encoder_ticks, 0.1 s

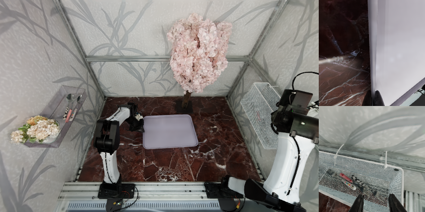R joints -22 73 109 -78 39 36, 199 -503 426, 28 -81 -52, -96 -28 -8, 31. L joints -6 117 86 -62 29 -9, 357 180 57, -12 -47 -87, 8 -88 46, 4. Camera -101 56 890, 64 0 -77, 0 -100 -1
1800,2877,3283,1161,2488,2453,31,1976,3381,3029,1339,2383,1942,4

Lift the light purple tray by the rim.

1800,2877,3283,1161,2488,2453,32,1977,3382,3025,1345,2403,1951,0
